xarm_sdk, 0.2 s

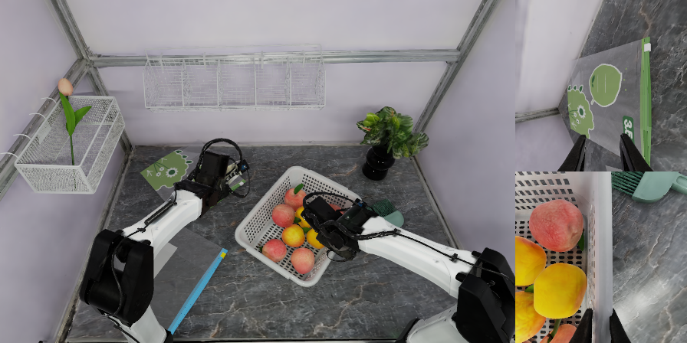R 271 -168 109, 41 -24 -88, -60 -80 -6, 17. L 452 194 162, 75 11 -66, -55 -47 -70, 28. Camera -113 62 872, 64 -1 -77, -1 -100 0
right.set_servo_cartesian([271.0, -168.1, 108.7, -176.3, -28.0, -38.3])
right.set_gripper_position(159)
left.set_servo_cartesian([451.6, 194.0, 161.9, -133.3, -16.7, -66.5])
left.set_gripper_position(267)

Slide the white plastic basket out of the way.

right.set_servo_cartesian([228.6, -200.4, 107.9, -180.6, -27.8, -34.4])
right.set_gripper_position(0)
left.set_servo_cartesian([451.4, 194.2, 161.6, -133.4, -16.8, -66.5])
left.set_gripper_position(264)
